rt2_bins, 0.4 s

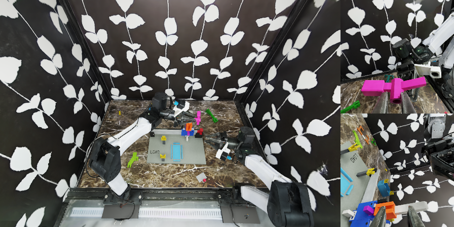R 238 -141 227, 20 98 -6, 31 -1 95, 25. L 281 -54 349, -17 -98 -8, -98 17 -11, 16. Camera -124 59 883, 63 0 -77, 1 -100 1

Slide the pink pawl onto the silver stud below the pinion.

0 128 128 128 128 128 128 187 163 139 144 119 91 139 255
